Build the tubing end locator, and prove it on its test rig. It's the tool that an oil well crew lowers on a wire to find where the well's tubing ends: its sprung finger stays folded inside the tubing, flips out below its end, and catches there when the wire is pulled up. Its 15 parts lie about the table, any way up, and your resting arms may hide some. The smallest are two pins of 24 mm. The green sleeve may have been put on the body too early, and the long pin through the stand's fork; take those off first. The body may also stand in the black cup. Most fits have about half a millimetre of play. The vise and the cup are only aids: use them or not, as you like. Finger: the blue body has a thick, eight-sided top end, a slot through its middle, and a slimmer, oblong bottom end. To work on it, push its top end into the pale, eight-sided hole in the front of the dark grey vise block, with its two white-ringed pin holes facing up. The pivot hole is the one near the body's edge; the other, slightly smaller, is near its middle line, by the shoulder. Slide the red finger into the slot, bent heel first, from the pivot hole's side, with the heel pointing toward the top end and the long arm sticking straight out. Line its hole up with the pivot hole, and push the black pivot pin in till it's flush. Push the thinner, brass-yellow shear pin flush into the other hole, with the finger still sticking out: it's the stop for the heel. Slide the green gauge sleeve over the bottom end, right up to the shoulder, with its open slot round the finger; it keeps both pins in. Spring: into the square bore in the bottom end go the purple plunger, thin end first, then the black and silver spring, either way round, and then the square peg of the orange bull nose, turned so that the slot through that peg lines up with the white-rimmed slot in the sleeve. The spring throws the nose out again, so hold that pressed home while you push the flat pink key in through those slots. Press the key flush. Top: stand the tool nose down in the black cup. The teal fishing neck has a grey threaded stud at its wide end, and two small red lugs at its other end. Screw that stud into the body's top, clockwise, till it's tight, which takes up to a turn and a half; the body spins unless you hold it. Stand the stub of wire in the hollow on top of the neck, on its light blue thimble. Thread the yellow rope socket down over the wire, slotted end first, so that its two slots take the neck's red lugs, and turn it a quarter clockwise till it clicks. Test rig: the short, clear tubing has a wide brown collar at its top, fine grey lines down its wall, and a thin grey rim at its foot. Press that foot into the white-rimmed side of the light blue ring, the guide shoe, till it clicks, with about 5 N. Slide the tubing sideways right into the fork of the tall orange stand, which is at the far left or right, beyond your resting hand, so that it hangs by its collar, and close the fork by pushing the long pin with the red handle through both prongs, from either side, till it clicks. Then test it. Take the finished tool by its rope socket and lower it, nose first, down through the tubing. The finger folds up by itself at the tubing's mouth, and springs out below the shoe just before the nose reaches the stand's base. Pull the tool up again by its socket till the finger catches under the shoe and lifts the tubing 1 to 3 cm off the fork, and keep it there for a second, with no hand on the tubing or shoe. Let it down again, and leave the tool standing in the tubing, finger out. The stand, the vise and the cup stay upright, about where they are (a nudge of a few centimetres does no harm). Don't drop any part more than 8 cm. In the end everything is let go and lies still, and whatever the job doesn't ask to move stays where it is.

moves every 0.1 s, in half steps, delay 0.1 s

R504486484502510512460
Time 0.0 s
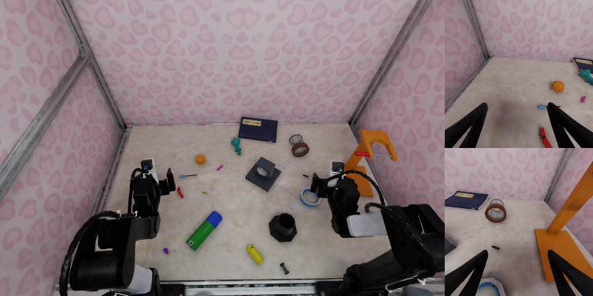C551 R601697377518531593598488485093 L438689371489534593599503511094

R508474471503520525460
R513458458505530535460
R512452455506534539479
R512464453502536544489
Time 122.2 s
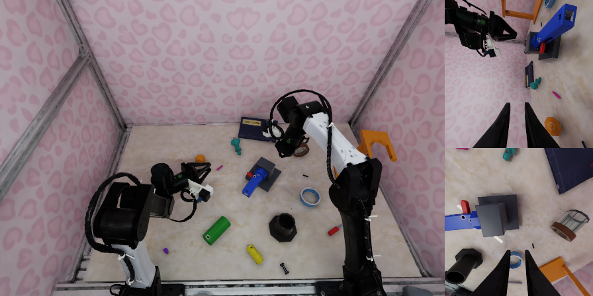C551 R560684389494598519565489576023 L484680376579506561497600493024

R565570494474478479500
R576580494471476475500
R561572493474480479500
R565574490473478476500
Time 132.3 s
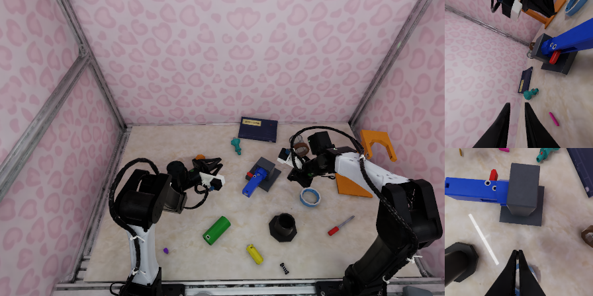C551 R562698371456584531552496585004 L494685384578503562517595473024

R423398525553502556497
R430396528552502553497
R434396525551500551497
R438398520550500548497
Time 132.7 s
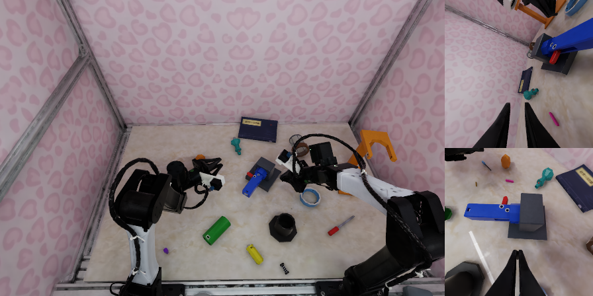C551 R554696370443570543557496582004 L494685384578503562517595473024

R442396520548500546497
R451396519544498540497
R458396519543498537497
R461398517540498534497
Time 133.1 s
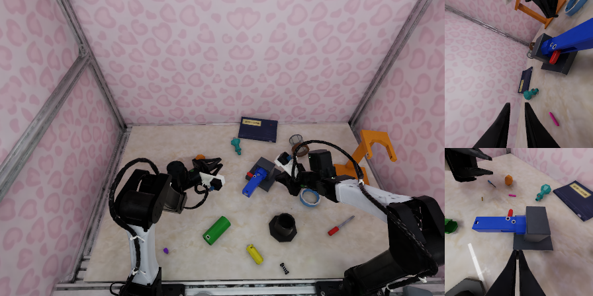C551 R548694370435558550559497580004 L494685384578503562517595473024

R461402512540496534497
R466406510537496530497
R466406510538496528497
R465404507538496528497
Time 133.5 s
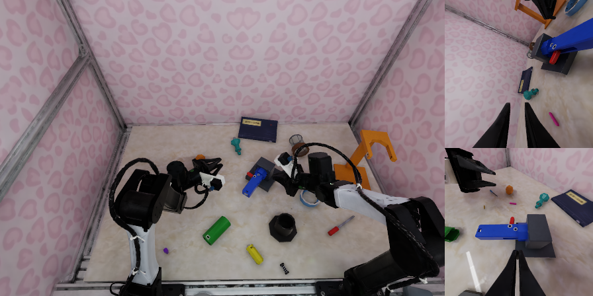C551 R545692370432551553561498579004 L494685384578503562517595473024

R467404506538496528497
R474408507535496525497
R479410509532496522497
R481410510531496519497
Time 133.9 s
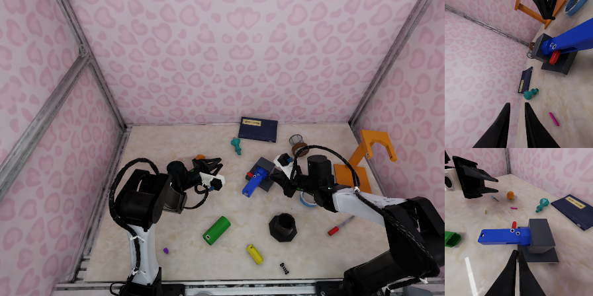C551 R543691370430545556562498579004 L494685384578503562517595473024

R482414508530494516497
R484424507529494514497
R489446506521496511497
R493468506515498506497
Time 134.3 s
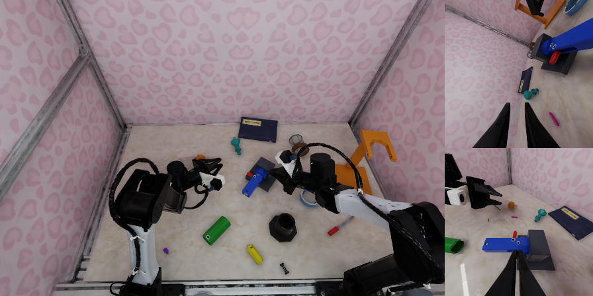C551 R541683370427536558561495579004 L494685384578503562517595473024

R496484505509500504497
R498490504
R500494504
hold
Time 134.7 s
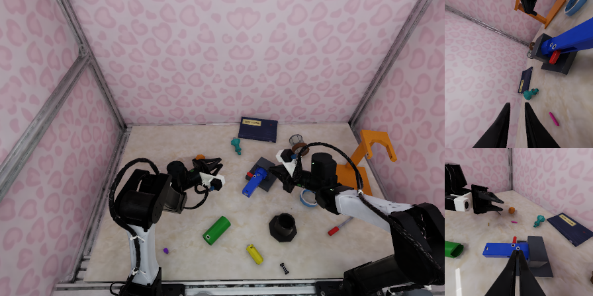C551 R540680371426532559560493580004 L494685384578503562517595473024

hold
hold
hold
R496500498503502503497
R489496495505502509497
